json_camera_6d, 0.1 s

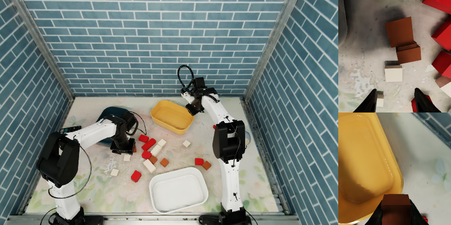R 129 -14 1030, -12 25 96, 79 -56 25, 30. L -212 199 924, 1 64 77, 100 6 -6, 54. Camera 901, 1 -64 -77
{"right": {"position": [0.129, -0.014, 1.030], "rotation": [-0.600, -0.789, 0.132, 0.791, -0.559, 0.250], "gripper": 0.030}, "left": {"position": [-0.212, 0.199, 0.924], "rotation": [0.083, -0.769, 0.634, 0.996, 0.057, -0.062], "gripper": 0.054}}

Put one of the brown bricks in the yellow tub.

{"right": {"position": [0.064, -0.010, 1.060], "rotation": [-0.794, -0.602, -0.078, 0.576, -0.788, 0.219], "gripper": 0.016}, "left": {"position": [-0.214, 0.204, 0.923], "rotation": [0.076, -0.753, 0.654, 0.997, 0.061, -0.046], "gripper": 0.054}}
